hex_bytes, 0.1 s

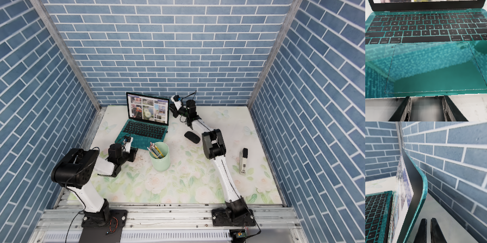R -91 758 766, -86 5 51, 51 -2 86, 7. L -306 873 499, 21 55 80, 97 1 -26, 42. Camera 886, 0 77 64, 100 -1 0

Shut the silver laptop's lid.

8097407CA8617B3817EE98088017FF8008008008DD
